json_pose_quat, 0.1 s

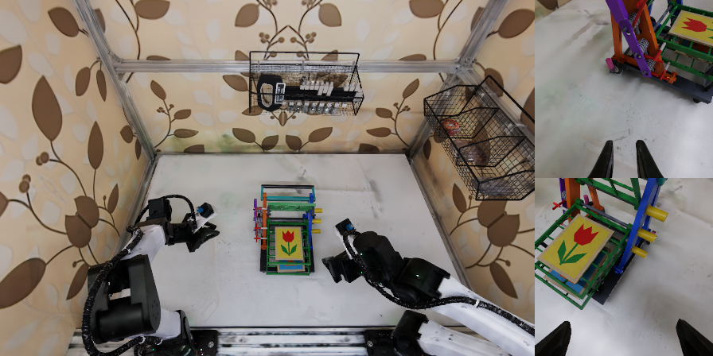R 199 -135 163, 60 37 -71, 51 -86 -2, 93. L 299 235 113, 38 -72 -58, -88 -47 1, 20. Camera -130 63 898, 63 0 -77, 0 -100 0
{"right": {"position": [0.199, -0.135, 0.163], "rotation": [0.109, -0.893, -0.238, -0.367], "gripper": 0.093}, "left": {"position": [0.299, 0.235, 0.113], "rotation": [0.237, 0.764, -0.455, 0.391], "gripper": 0.020}}

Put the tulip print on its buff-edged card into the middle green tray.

{"right": {"position": [0.202, -0.157, 0.159], "rotation": [0.173, -0.823, -0.366, -0.399]}, "left": {"rotation": [0.236, 0.764, -0.455, 0.391], "gripper": 0.021}}
